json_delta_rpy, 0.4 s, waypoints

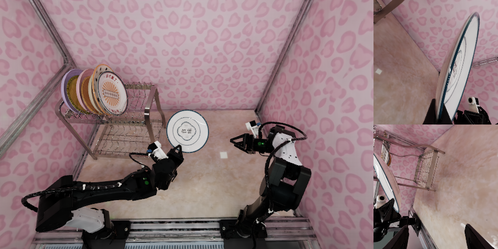R 325 -289 216, 38 85 -38, 22 -48 -85, 69. L 279 -23 250, 93 -32 -18, 2 -44 90, 5. Camera -122 -60 890, 64 0 -77, -1 -100 -1

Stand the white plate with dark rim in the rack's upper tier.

{"right": {"position": {"x": 6.8, "y": -5.5, "z": -12.1}, "rotation": {"roll": -2.2, "pitch": -2.3, "yaw": 1.0}, "grip": 0.74}, "left": {"position": {"x": 14.2, "y": 16.0, "z": 61.1}, "rotation": {"roll": 13.2, "pitch": -2.8, "yaw": 4.6}, "grip": 0.00}}
